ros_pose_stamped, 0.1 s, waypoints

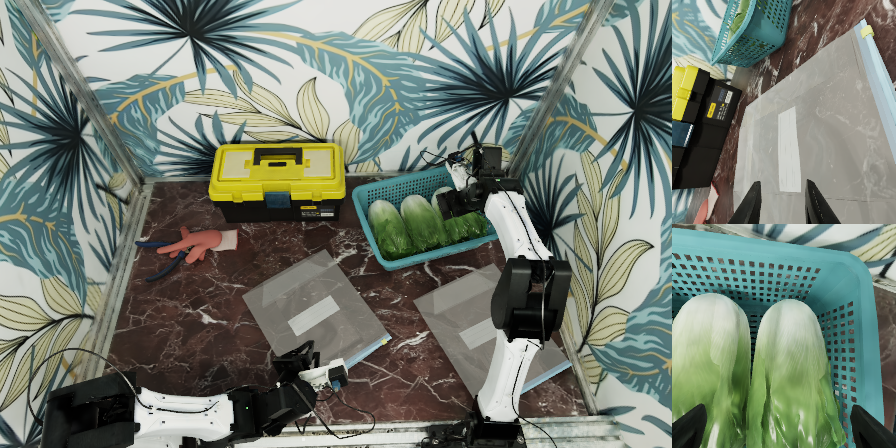R 536 -338 150, 54 2 -84, 27 -95 15, 94. L 178 39 99, 81 -40 -43, -57 -33 -76, 29. Camera -97 2 996, 56 -2 -83, -3 -100 1
right_pose: {position: {x: 0.5357, y: -0.3381, z: 0.1503}, orientation: {x: 0.947, y: 0.152, z: 0.281, w: 0.035}}
right_gripper: {position: 0.0944}
left_pose: {position: {x: 0.1776, y: 0.0390, z: 0.0988}, orientation: {x: -0.632, y: 0.563, z: -0.513, w: 0.141}}
left_gripper: {position: 0.0290}

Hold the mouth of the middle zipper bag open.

right_pose: {position: {x: 0.5484, y: -0.3403, z: 0.1392}, orientation: {x: 0.948, y: 0.155, z: 0.277, w: 0.027}}
left_pose: {position: {x: 0.1605, y: 0.0140, z: 0.0875}, orientation: {x: -0.633, y: 0.558, z: -0.513, w: 0.155}}
left_gripper: {position: 0.0286}
